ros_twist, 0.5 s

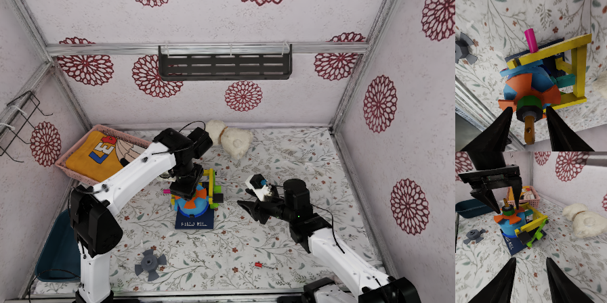R 280 -116 185, 53 76 -37, 82 -57 1, 44. L 312 59 182, 8 -3 -100, 94 -32 8, 51. Camera -136 -55 900, 65 -1 -76, -2 -100 0

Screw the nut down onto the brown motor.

right_twist: {linear: {x: 0.000, y: 0.000, z: 0.000}, angular: {x: 0.00, y: 0.00, z: 0.00}}
right_gripper: {position: 0.045}
left_twist: {linear: {x: 0.001, y: -0.001, z: 0.000}, angular: {x: -0.01, y: 0.00, z: 0.01}}
left_gripper: {position: 0.046}
